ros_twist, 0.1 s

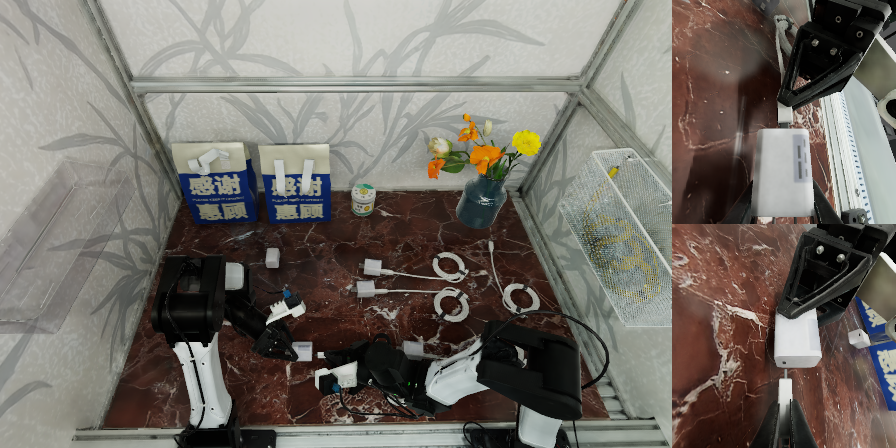R 178 95 42, 43 79 -43, 71 0 70, 8. L 187 178 42, -43 -79 -44, -71 -1 71, 34. Camera -111 84 875, 63 -1 -77, 0 -100 1

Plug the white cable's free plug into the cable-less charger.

right_twist: {linear: {x: 0.001, y: 0.004, z: 0.002}, angular: {x: 0.00, y: 0.00, z: 0.00}}
right_gripper: {position: 0.000}
left_twist: {linear: {x: 0.000, y: 0.000, z: 0.000}, angular: {x: 0.00, y: 0.00, z: 0.00}}
left_gripper: {position: 0.000}
